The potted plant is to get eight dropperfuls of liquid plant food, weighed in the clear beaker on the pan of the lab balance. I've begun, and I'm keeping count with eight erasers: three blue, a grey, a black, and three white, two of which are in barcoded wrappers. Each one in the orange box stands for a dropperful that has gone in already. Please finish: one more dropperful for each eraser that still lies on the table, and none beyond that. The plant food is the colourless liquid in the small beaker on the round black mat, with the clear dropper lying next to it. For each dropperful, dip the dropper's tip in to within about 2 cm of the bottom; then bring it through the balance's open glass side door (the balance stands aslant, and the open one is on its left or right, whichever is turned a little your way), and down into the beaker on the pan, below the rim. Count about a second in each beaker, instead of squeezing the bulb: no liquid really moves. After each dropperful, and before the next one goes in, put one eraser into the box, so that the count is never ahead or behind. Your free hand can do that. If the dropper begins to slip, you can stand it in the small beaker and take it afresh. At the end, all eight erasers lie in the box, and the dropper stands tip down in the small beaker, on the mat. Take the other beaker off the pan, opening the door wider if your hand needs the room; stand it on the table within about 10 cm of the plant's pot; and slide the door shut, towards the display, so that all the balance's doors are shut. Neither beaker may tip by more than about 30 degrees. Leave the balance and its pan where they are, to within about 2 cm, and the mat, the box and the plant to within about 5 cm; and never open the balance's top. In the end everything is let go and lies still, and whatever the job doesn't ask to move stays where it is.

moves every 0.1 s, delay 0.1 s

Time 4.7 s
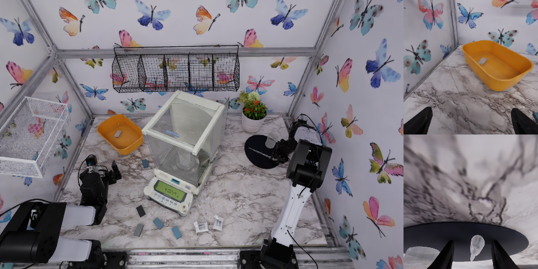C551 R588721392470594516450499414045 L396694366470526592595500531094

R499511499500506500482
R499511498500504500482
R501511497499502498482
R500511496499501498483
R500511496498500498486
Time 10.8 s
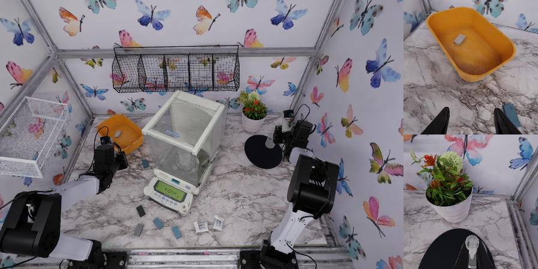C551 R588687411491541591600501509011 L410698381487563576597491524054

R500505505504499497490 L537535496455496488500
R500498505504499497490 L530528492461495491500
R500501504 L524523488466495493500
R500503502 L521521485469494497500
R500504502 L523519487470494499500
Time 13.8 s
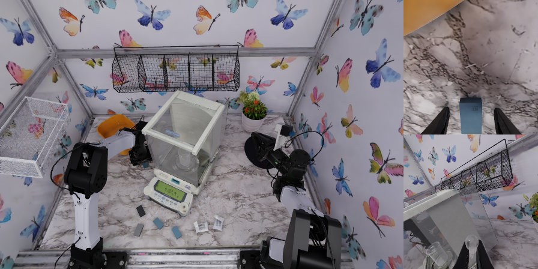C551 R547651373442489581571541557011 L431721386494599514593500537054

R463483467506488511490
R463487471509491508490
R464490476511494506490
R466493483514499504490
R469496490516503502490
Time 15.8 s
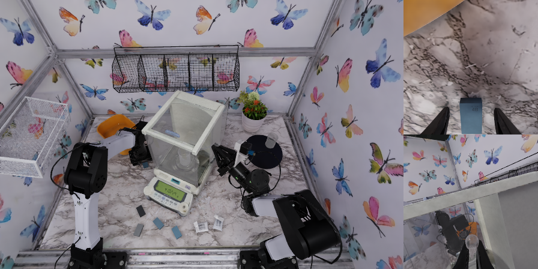C551 R512653362432469567561527574011 L431721386494599514593500537054

R501497500
R500498499
hold
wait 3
R492499502 L499505501501500500491
R483499506 L498510502501499500491
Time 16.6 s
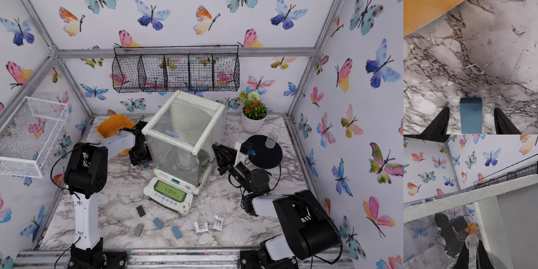C551 R512652362433468567562527574011 L431721386494599514593500537052

R476502511499500498490 L499510501501499500482
R474510516497501497490 L499510499500500500482
R476523518494502493490 L500507498500500500482
R478531518492502490490 L501507498499500499482
R482534516492502488490 L501507497499500499483
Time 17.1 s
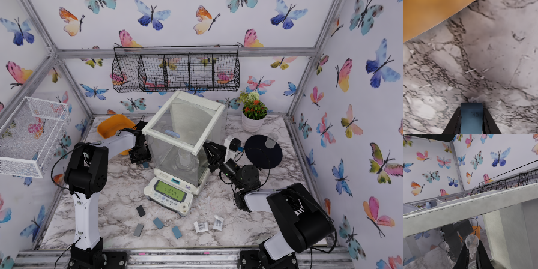C551 R502651364431467565560524576011 L431722387493598516593500537024

R484533514492502488490 L501507497499500499485
R489528511493501491490 L501507497499500499485
R493523508494501493490 L501507497499500499491
R497518507495501496490 L501507497499500499491
R498515506496501497490 L501507497499500499491
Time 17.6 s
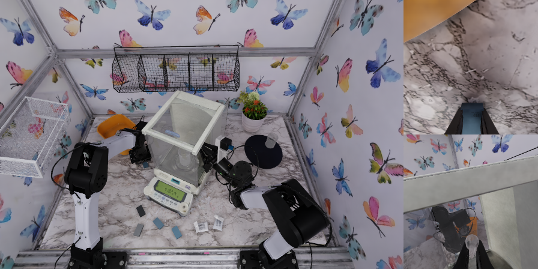C551 R498657366429476567563521575011 L431722387493598516593500537022

R498513505496500498490 L501497495
R498512504496500498490 L501486494498500499490
R498510503497500498490 L500473494
R499506502 L499460495
R499503501 L495441506503499499490
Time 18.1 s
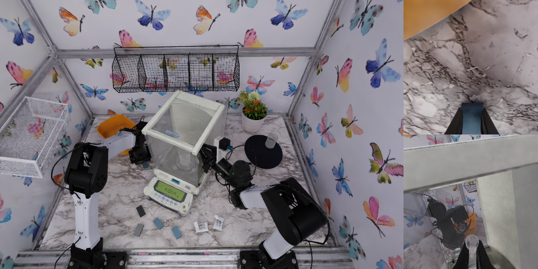C551 R498660367429480567564522574011 L431721386493599514593502537022

L491427516508499499490
R507489497502500505490 L480421527513497499490
R514478493504499510490 L471421535516496499490
R522472487504499514490 L463436540516494499490
R528469481504498517490 L460450543516493498490
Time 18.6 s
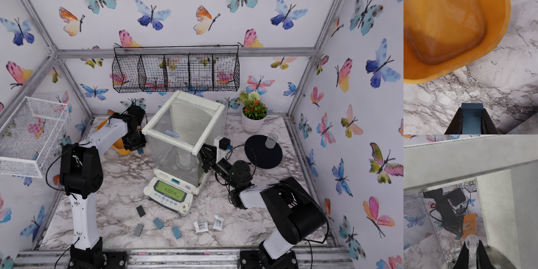C551 R498659367429478567563524574011 L426701396494597525591495541022

R539479465496497519490 L461476545514491495490
R547489453490495520490 L463501548511490492490
R552501450484497518490 L473522542508491491490
R552508456481499515490 L481528537507493491490
R547516482481505507490 L493525526507496493490
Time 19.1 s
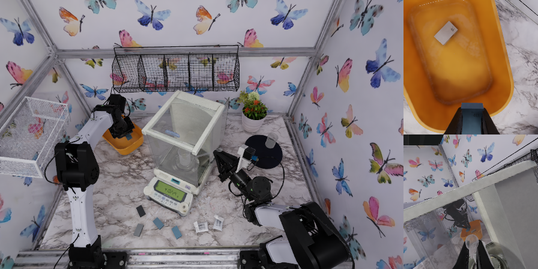C551 R516654355436470571559542570011 L409699412494593536584485553022

R542525506479509499490 L500521520508498495490
R539534536478514489490 L503517513507500497490
R539535553478516483490 L503516510505500498490
R542527562482516478490 L502513510505500498490
R545524564485515476490 L502512510505501498490
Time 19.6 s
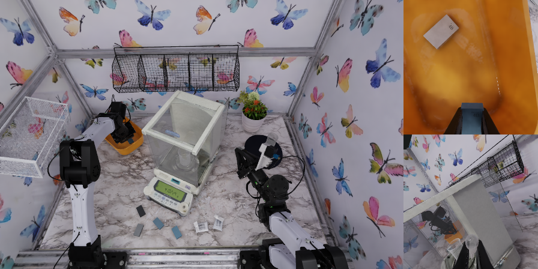C551 R535657363452487587573549548011 L408711415496593537581481555023

R549523561486514474490 L502513507504501498490
R552519558488512474490 L502513507503501499490
R557517555488510474490 L502507507503501499490
R560517552487509474490 L501501507503501499490
R564516548486507475490 L501497506503500499490
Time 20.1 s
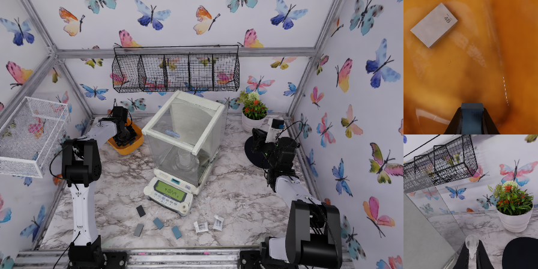C551 R557663391471514595592530524011 L408717416497592538581480555023

R566515545485506475490 L501496505503500499490
R564514539486505478490 L501496504
R559514532486504480490 L501496504
R541517519489502485490 L501496503
R527518511492501489490 L501496503
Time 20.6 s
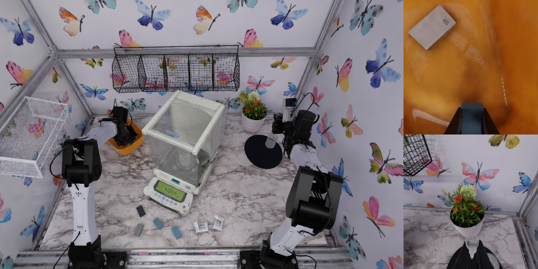C551 R582664411487532594599505512011 L408717416497592539581479554023

R513516502494500494490 L501496502
R507510500496500497490 L501497501
R504503499 L500497500
R504498499 L500497500
R503498499 L500497500
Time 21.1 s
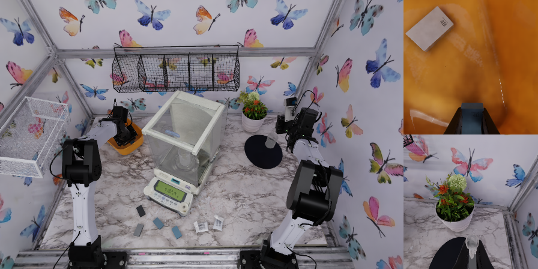C551 R587669412491539591599498511011 L409717417498592540581478554023

R503497500 L500497500
R503497500 L500497500
R503497500 L500497500
R502499500 L500497500
L500497500
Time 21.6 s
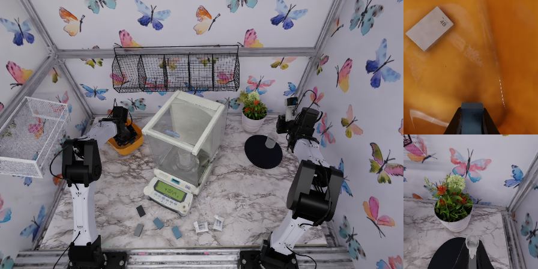C551 R588668412491539592599498510011 L409717417498592540581478554023

L500498500
L500498500
L500498500
L500498500
R499507501501499500490 L500498500500500500532
R500515502 L500498500500500500532
R500527502502499500490 L500498500500500500521
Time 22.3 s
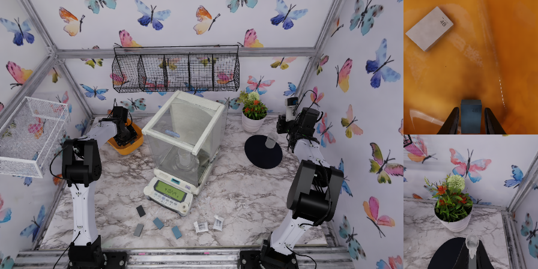C551 R588668413491539592599498511011 L409717417498592540581478554043

R500539501 L500498500
R500546499 L500492499
R501544500 L500486498
R501535500 L500472498
R501528500502500499490 L500459499
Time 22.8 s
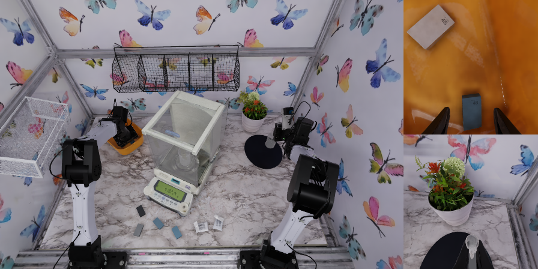C551 R588683413490540591599499511011 L409717416498592539581479555054

R500516500 L501453496501501501500
R500507499 L502454490500502502500
R500503498 L504461473497504504500
R499504497 L506465460495506506500
R499505497 L509471445493509509500
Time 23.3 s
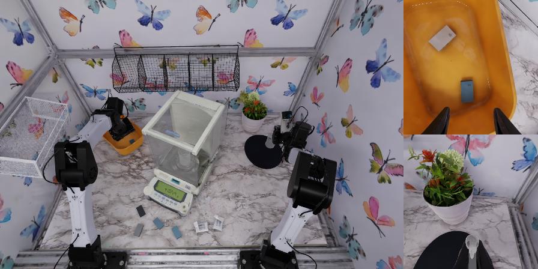C551 R588687414490538592599498511011 L409700413497591541582478554054

R499506496 L513475436492511510500
R499506497 L516483432491513510500
R499504498 L516490431490514510500
L515500430489515510500
L516506430489515510500
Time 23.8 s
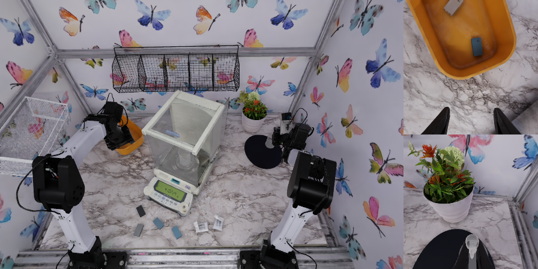C551 R588689413490539592599498511011 L415690388495594535589489543054

L516512430488516509500
L515514431488516509500
R499491499 L513517432488516508500
R499482498498500501490 L512520431488516508500
R498460497 L511522432489516507500
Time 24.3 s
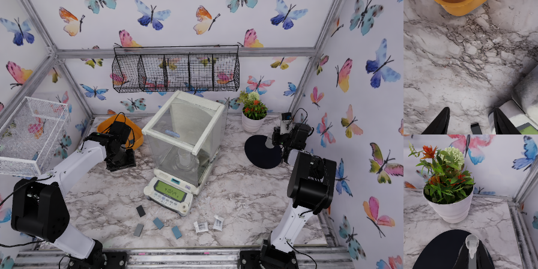C551 R588689413490539592599498511011 L424693361494597524597499525054

R498436498500500500490 L511523432489516507500
R495417495507497497490 L512523433491516506500
R490414491512493496490 L513523434492516506500
R476433476515489502490 L515524435493516504500
R465448466517486507490 L517525437494515502500
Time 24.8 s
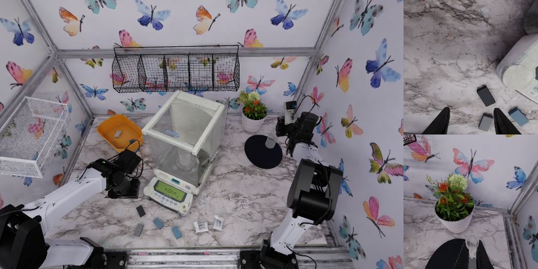C551 R586669412488533593599496515011 L431701333495599515600505501054

R453459454517484517490 L516525443494514500500
R445459450518483524490 L515524449494513498500
R443455450517482529490 L513521462495510497500
R444452450516481530490 L510520470495509496500
R443453450513480530490 L507518481496505497500
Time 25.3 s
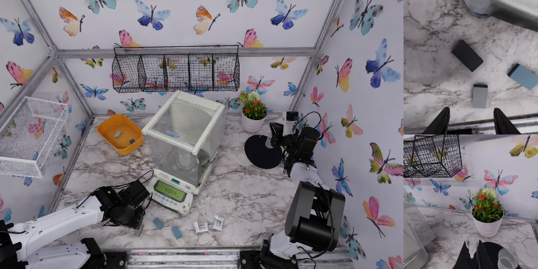C551 R571661393467514593594515531011 L437709312500599511598503479054

R442457448511478529490 L504517488497503499500
R445463450508479526490 L503516494
R450467453506480523490 L502517497
R456471458505482519490 L500517498
R460474462504484516490 L499516498
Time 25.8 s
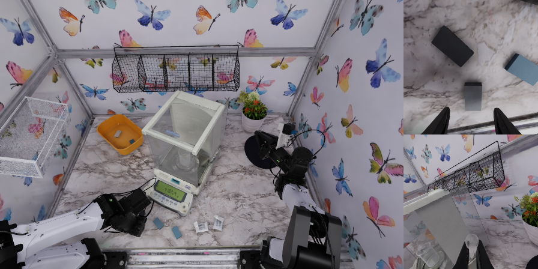C551 R551652375445491583575538554011 L439715309503600509597500475054

R462479465505486513490 L500514498
R462483468506487511490 L499514498
R462488472509490508490 L498515497
R463490476511493506490 L497515496498500502500
R465492484514499503490 L498512496498500502500
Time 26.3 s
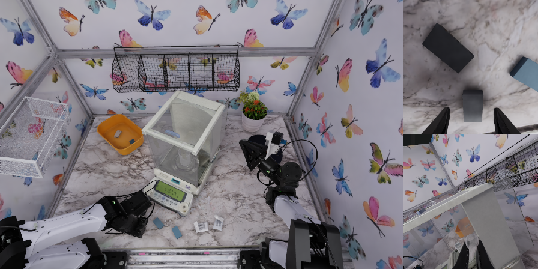C551 R534649362431480570557543569011 L439719309503599509597499476054

R468495491515503502490 L498508497498500502500
R472500499515507500490 L498506497498501502500
R476502504515510498490 L498505496497501503500
R481499506513511498490 L497505496497501503500
R485497507511511498490 L496505495497501503500
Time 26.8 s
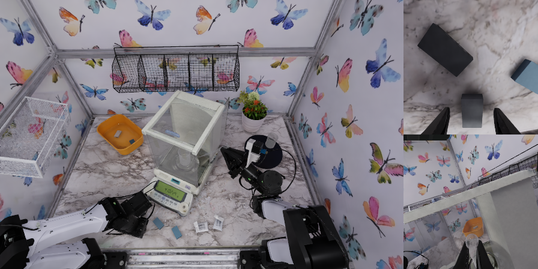C551 R518653358427472563554533577011 L439720309504599510597499476054

R487495509508509499490 L497503496498501502500
R487494511505507500490 L498502497
R492492511503506501490 L498502497
R498489509503505502490 L498502498
R502489507503505502490 L498501499
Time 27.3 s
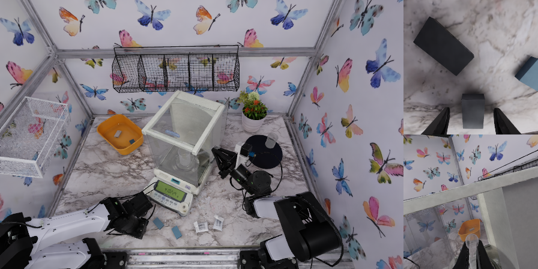C551 R512654359429470564558527577011 L439721308502600508597500475054

R502491505502504502490
R501492505502503502490
R500492505502502502490
R500492504
R500494502
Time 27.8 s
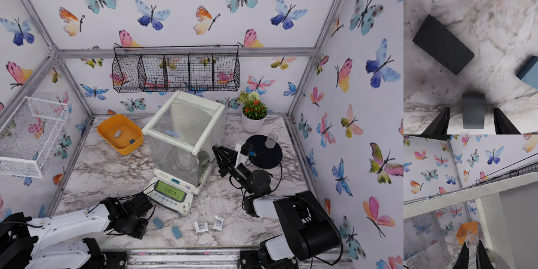C551 R512653361431469566560526575011 L438721308502600508597500475054

R500497500
hold
hold
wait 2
R492499504 L502503501500498500491
R484499508500501500490 L503505503500497500491
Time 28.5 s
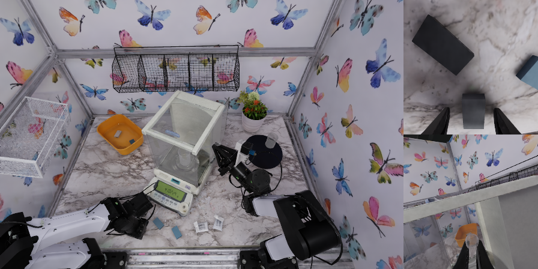C551 R512652361432468566560526575011 L438721308502600508597500475052

R476503512499501498490 L502505503500497500482
R474509515497502497490 L503503504501497499482
R477519517495503493490 L501503504502498500482
R479527517493503490490 L501503503501498500482
R482531515493503489490 L499495502501498501484
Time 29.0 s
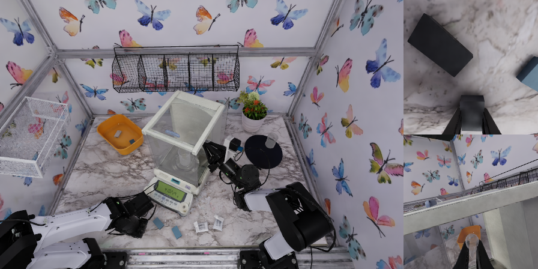C551 R502651364431468564560524576011 L439722308502600507597500475024

R484532513492502488490 L498487500500498501485
R489526510494501491490 L498476501500499501491
R495519507495501493490 L500467504501499500491
R498514505496501496490 L499465514503500502491
R499511503497501497490 L494469522503500505490
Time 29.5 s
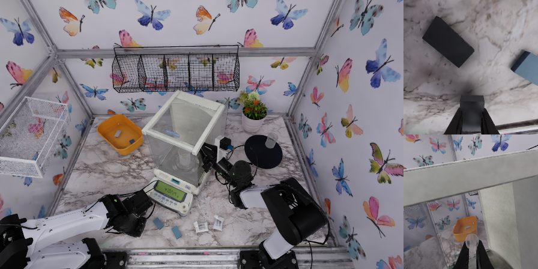C551 R498658367429477567563522575011 L439716308501600507597501475022

R499509502497500498490 L486471535503501509490
R499508502497500498490 L480472545503503512490
R499508502497500498490 L476472556503505511490
R499506501 L475472561502508509490
R499503501 L474472563502510506490
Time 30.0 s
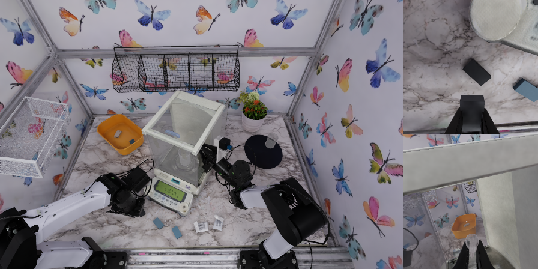C551 R498659367429480568564522574011 L434706324494599508597508478022

L475473563501512503490
R506489497502499505490 L476473563502513500490
R513478493505499510490 L477473563503514498490
R522471487505499515490 L479474563505514496490
R528469480504498518490 L480474563506515495490
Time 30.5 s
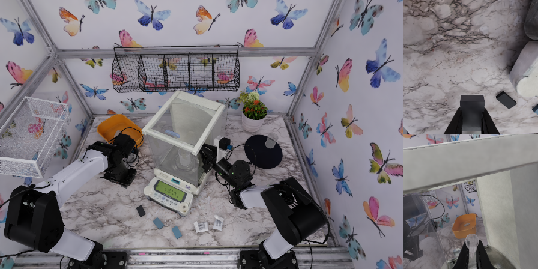C551 R498659367429478567563524574011 L423696349493599510595510471023

R540480466496497519490 L479478565508514496490
R547487453491495520490 L479482566510514496490
R552498450486497518490 L479488567511514498490
R552506455482499515490 L479492571512513499490
R547514482481505507490 L480497575514512500490
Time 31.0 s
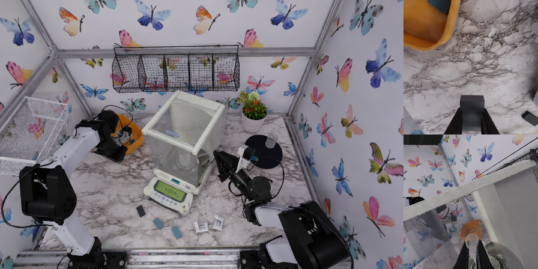C551 R516655355436471571559541569011 L413691374498598518591509460023

R543522506480510499490 L480501577515511501490
R539532536478514490490 L479505576515510503490
R540534554479516483490 L478507577516509504490
R542526563483516479490 L479509574516508504490
R545522564486516476490 L479510570515507504490
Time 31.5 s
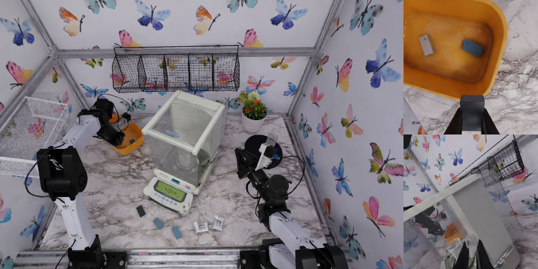C551 R535657363452487587573549548011 L404696399498596530586517452022

R549520560487514475490 L483512557513506503490
R553515558488512474490 L487514546512504503490
R558514556488511474490 L492517531510503502490
R560516553487509474490 L496519524509502501490
R564517548486507474490 L497519518508501500490
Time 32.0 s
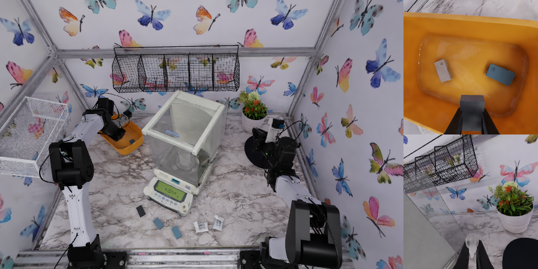C551 R556662391471513595592530524011 L399704413497593537582524448022

R568516546485507475490 L497520515506500500490
R565513539486506477490 L497519514505500500490
R560511533487504480490 L497518515505499500490
R541514519489502485490 L497518513505499500490
R528516511492501489490 L497518511504499500490
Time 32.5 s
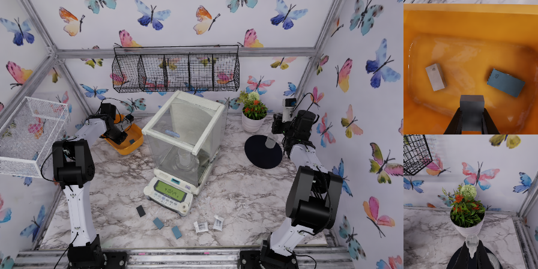C551 R582664411487532594599505512011 L399712414497592538582525448023

R512515501494500494490 L497512510504499500490
R506509499497500497490 L497507511505499500490
R504502499 L497502511505499500490
R504498500 L497501511505499500490
R504497500 L497499511505499500490
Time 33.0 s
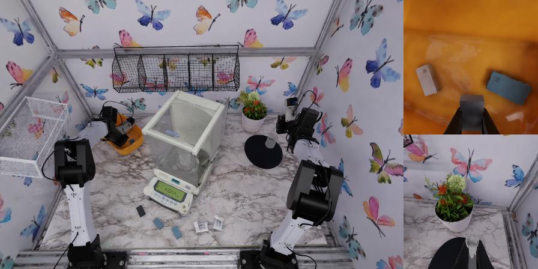C551 R587669412491539592599498511011 L399716414497592538582525448023

R503497500 L497500510504499500490
R502497500 L498501508503499500490
R501497500 L498502505
R501497500 L498501503
R501498500 L499498502
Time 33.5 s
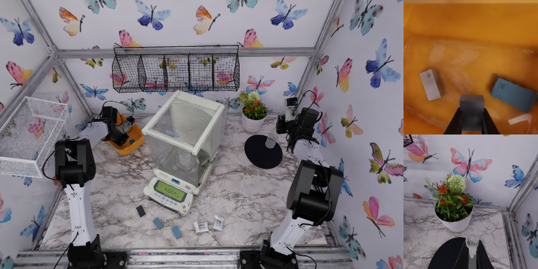C551 R587669412491539592599498511011 L399717416497591541582526449023

R501498500 L499497502
R500498500 L500498501
R500498501 L500498501
R499498501 L500498501
L500498501
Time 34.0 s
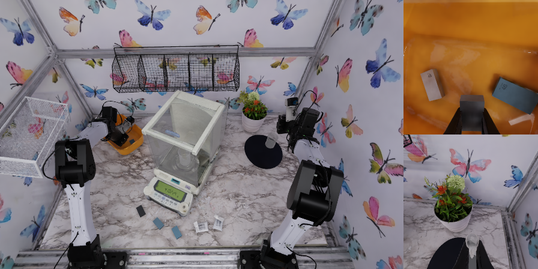C551 R588668412491539592599498511011 L398717417496591541582526449023

L500498501
hold
hold
hold
hold
R500508500500501500505 L500500499500501500532
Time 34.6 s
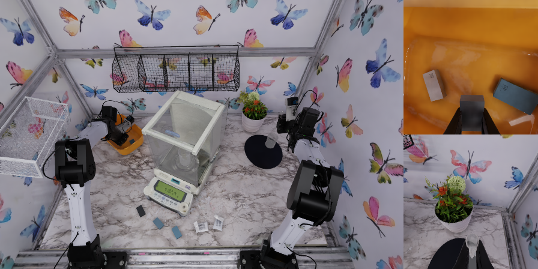C551 R587668412491538592599498511011 L398716417496591542582527450023

R501515501501501500500 L500500499500500500532
R501528501 L500500499500500500521
R501541500500502500500
R501548499 L500494498499500500500
R502546499499503500500 L500487497
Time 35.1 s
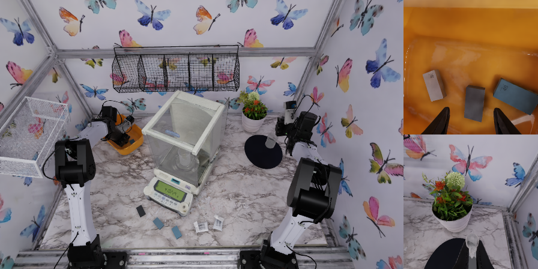C551 R588675413491537592599497511011 L398716417496591542582527450054

R502536499 L500474497
R502529498501503500500 L500463497
R502518498 L500457493499497500500
R502510498 L501455487499494500500
R501506498 L502453471498487501500
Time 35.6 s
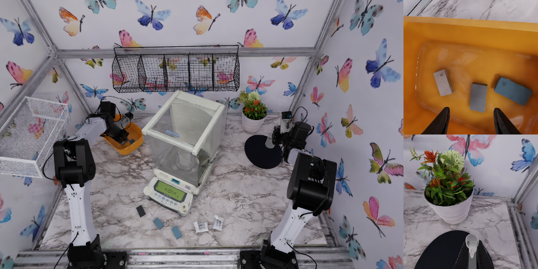C551 R588687413491538592599498511011 L398710417496591541583526450054

R501506498 L505449460499481501500
R501508497498503501500 L510450446499475501500
R501509496498502501500 L517457437498472500500
R501509496498502501500 L523471430496472499500
R500507497 L524482428495472498500
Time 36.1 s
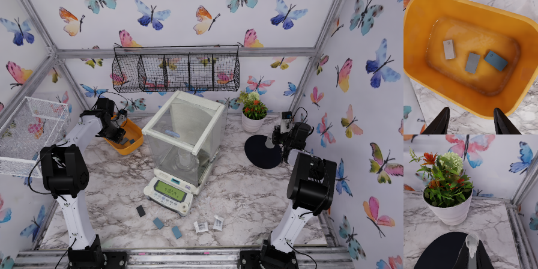C551 R588687413492537592600497509011 L401695402487592536592525470054

R500503499 L523494426494473497500
L523499427494475497500
L522504427494476497500
L522506428494477497500
R499491499499500500500 L520510428494478497500
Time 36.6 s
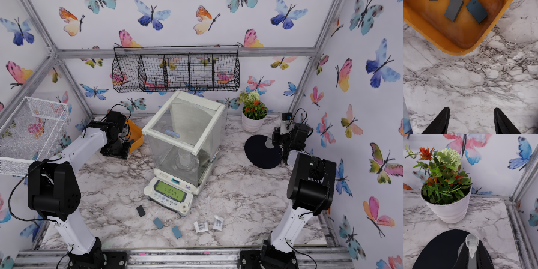C551 R588688412493538592600498508011 L412695375482596523598519495054

R498482498498500501500 L518512428493478497500
R498461498 L514515428493478498500
R499438498 L513516427493478499500
R498424499505500500500 L511519427494478500500
R495427496507500500500 L509520427494478500500
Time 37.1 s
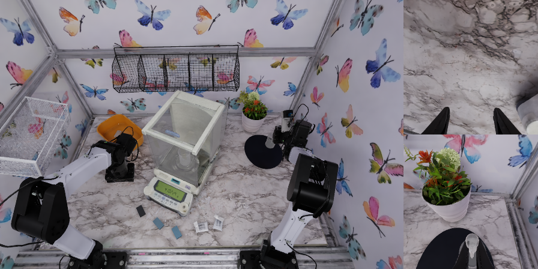C551 R589682412493541591600500507011 L420701349481598510597517517054

R482449484509499508500 L507520433496478501500
R469468474510497515500 L506520438498477501500
R453474461514494523500 L508517451501479500500
R442467454519491528500 L510515462505479500500
R439455451523488530500 L515510480509482498500
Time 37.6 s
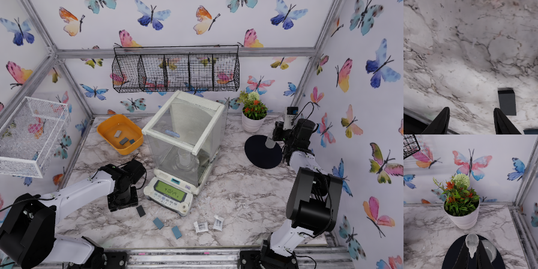C551 R581672403489532594599513507011 L424710326479598502591519537054

R439445450526486530500 L519506492512485496500
R442442449525484529500 L520502503513488495500
R443446447523482529500 L519500508513490495500
R447451448520481526500 L515500508512492497500
R450456450518480523500 L512501507510494498500
